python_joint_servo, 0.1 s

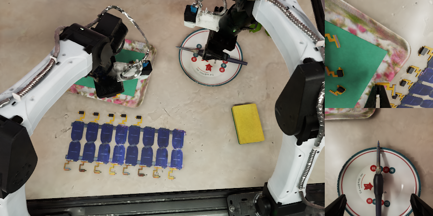R joints 5 126 109 -65 -18 -63, 452 -211 95, 10 32 -94, 93 -36 -2, 92. L joints -31 126 102 -65 6 50, 356 67 56, -3 -9 -100, -99 -15 4, 7. Camera 92 -29 750, 27 -4 -96, -11 -99 2
right.servo_j([0.093, 2.199, 1.898, -1.136, -0.317, -1.094])
right.gripper.move(0.092)
left.servo_j([-0.545, 2.203, 1.783, -1.136, 0.104, 0.866])
left.gripper.move(0.007)

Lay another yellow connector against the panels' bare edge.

left.servo_j([-0.656, 2.157, 1.740, -1.100, 0.103, 0.869])
left.gripper.move(0.000)
